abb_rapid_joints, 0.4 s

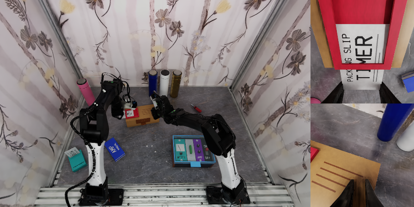R joints 38 124 88 -3 6 5, 471 48 88, 66 39 -64, 51 -86 -1, 19. L joints -4 128 114 -76 2 74, 434 266 88, 0 -1 -100, -98 -18 0, 55. Camera -116 62 882, 62 -2 -78, -1 -100 1
T_ROB_R: MoveAbsJ [38.1,124.2,88.0,-3.3,5.8,5.0], vmax, fine, tool0;
T_ROB_R: g_MoveTo 19.4;
T_ROB_L: MoveAbsJ [-4.5,127.7,114.2,-76.4,2.1,73.8], vmax, fine, tool0;
T_ROB_L: g_MoveTo 55.1;

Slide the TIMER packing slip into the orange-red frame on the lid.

T_ROB_R: MoveAbsJ [38.1,124.5,88.5,-4.6,5.6,4.9], vmax, fine, tool0;
T_ROB_R: g_MoveTo 19.5;
T_ROB_L: MoveAbsJ [-6.5,129.1,116.4,-76.9,3.3,71.3], vmax, fine, tool0;
T_ROB_L: g_MoveTo 52.5;
